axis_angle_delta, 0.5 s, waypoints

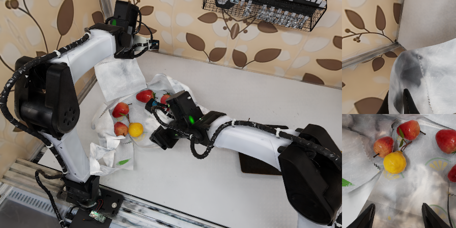R 246 161 88, 18 67 -72, 96 -28 -2, 65. L 476 367 228, 67 41 -62, -62 -15 -77, 13. Camera -117 3 710, 57 18 -80, 30 -95 0

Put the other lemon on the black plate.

right position: 0.1 4.0 -0.3; rotation: -0.51 0.00 0.86 2.9; gripper: 6.5
left position: 0.0 0.0 0.0; rotation: 0.02 1.00 0.00 0.1; gripper: 0.6
